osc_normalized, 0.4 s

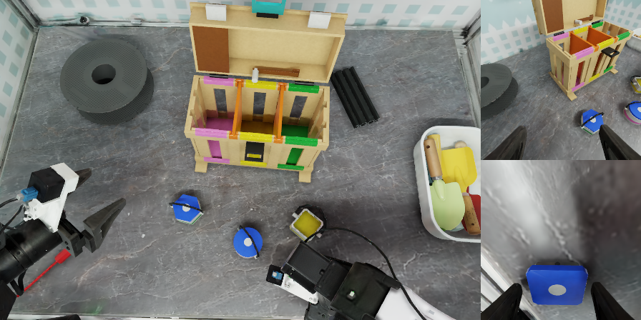R 102 -156 22, -1 -2 -100, 97 -26 0, 72. L 246 233 205, 73 -55 -41, -61 -79 -1, 72. Camera 122 1 729, 33 2 -94, 3 -100 -1

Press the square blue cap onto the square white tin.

[0.003, -0.004, -0.001, 0.000, 0.000, 0.000, -0.65, 0.000, 0.000, 0.000, 0.000, 0.000, 0.000, -0.63]
